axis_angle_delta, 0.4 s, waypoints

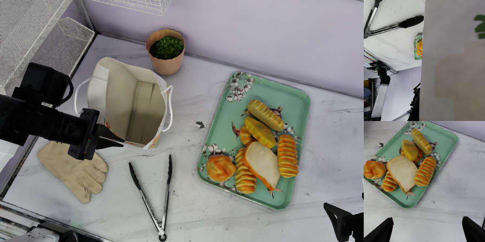R 301 -340 215, 59 35 -73, 51 -86 -1, 92. L 267 194 266, 20 -68 -70, 97 3 25, 1. Camera 144 6 789, 38 12 -92, 30 -95 0

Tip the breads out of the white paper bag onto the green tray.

right position: 0.0 0.0 0.0
left position: 0.1 0.0 -1.1; rotation: -0.24 0.94 -0.23 2.9; gripper: 0.0
